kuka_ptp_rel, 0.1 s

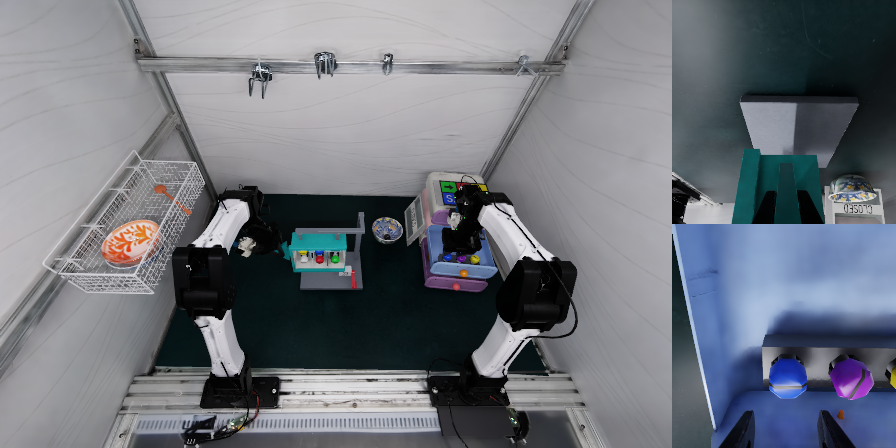R joints -1 103 93 -75 1 5, 354 -314 157, 8 -1 -100, -10 -99 0, 40. L joints -2 110 97 -76 24 -92, 364 228 144, -1 -42 -91, 100 0 -1, 10. Camera -125 64 865, 64 -2 -76, -1 -100 1

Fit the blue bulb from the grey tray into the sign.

R: PTP_REL {A1 0.15, A2 0.04, A3 0.06, A4 -0.06, A5 0.29, A6 -11.26}
R: GRIP(39.8)
L: GRIP(0.0)
